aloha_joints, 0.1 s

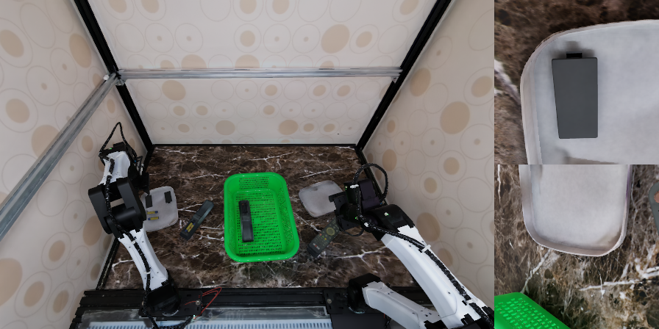R joints 16 55 51 -51 7 86, 253 -255 191, 58 4 -81, -77 -29 -57, 72. L joints 25 124 107 -70 0 9, 388 486 92, 4 2 -100, 27 -96 -1, 39. Camera -129 65 881, 65 -1 -76, -1 -100 1
[0.438, 2.159, 1.862, -1.229, -0.005, 0.163, 0.42, 0.278, 0.960, 0.894, -0.888, 0.130, 1.498, 0.77]

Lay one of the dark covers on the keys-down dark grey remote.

[0.446, 2.195, 1.893, -1.231, -0.010, 0.127, 0.43, 0.278, 0.960, 0.894, -0.888, 0.130, 1.498, 0.77]
